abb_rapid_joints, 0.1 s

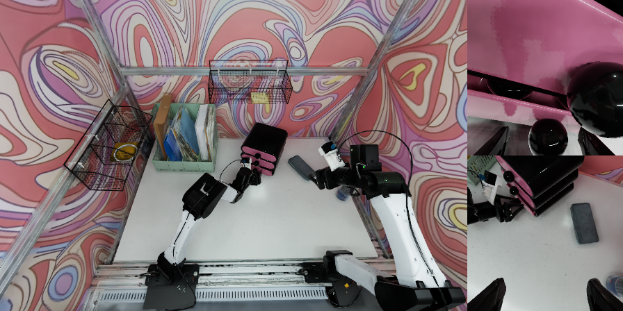R joints 1 63 76 -63 -14 -16, 276 -259 291, 63 26 -73, 38 -93 0, 73. L joints -39 134 71 40 -6 -27, 470 -51 28, 78 -49 -39, -35 -86 38, 62. Camera -127 67 881, 64 -1 -77, -1 -100 0
T_ROB_R: MoveAbsJ [1.1,62.5,75.9,-62.9,-14.2,-16.4], vmax, fine, tool0;
T_ROB_R: g_MoveTo 72.8;
T_ROB_L: MoveAbsJ [-38.6,133.6,70.9,39.7,-5.5,-27.1], vmax, fine, tool0;
T_ROB_L: g_MoveTo 62.3;

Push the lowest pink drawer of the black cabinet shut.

T_ROB_R: g_MoveTo 73.5;
T_ROB_L: MoveAbsJ [-38.4,135.6,75.4,40.2,-6.8,-28.7], vmax, fine, tool0;
T_ROB_L: g_MoveTo 62.4;
